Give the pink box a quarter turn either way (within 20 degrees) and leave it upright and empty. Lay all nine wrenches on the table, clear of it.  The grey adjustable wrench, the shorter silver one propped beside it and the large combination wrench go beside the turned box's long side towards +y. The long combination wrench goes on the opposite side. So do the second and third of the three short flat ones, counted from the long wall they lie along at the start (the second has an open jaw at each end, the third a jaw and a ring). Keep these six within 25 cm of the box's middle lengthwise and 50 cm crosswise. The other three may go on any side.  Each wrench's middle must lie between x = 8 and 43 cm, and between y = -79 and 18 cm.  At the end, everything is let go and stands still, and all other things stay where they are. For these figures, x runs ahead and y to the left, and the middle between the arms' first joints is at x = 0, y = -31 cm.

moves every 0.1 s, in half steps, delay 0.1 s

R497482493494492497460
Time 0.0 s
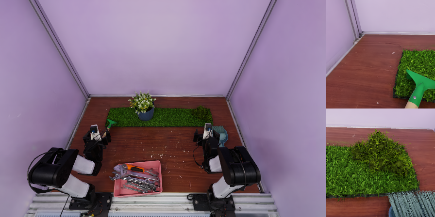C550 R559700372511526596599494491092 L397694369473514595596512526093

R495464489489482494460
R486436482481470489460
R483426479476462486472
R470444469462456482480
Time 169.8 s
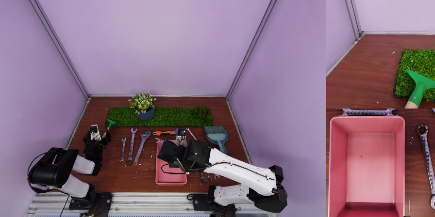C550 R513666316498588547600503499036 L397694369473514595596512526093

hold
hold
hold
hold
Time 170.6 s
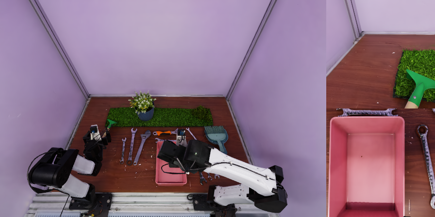C550 R513666316498588547600503499036 L397694369473514595596512526093

done
